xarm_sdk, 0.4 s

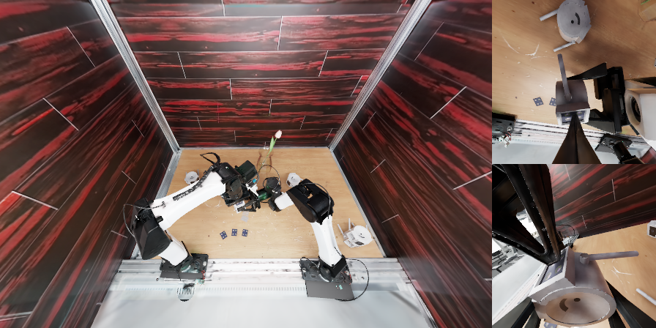R 239 78 115, -44 90 0, 82 41 -40, 72. L 235 81 173, 15 -7 -99, 40 -91 12, 0. Camera -58 26 795, 63 4 -78, 5 -100 -1
right.set_servo_cartesian([239.2, 78.1, 115.1, -90.6, -66.3, 26.9])
right.set_gripper_position(650)
left.set_servo_cartesian([234.7, 80.6, 173.5, 172.8, -6.5, 24.8])
left.set_gripper_position(0)

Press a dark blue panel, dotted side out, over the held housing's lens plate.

right.set_servo_cartesian([239.2, 78.1, 115.3, -90.6, -66.2, 27.2])
right.set_gripper_position(279)
left.set_servo_cartesian([235.1, 79.7, 170.6, 173.1, -7.5, 23.9])
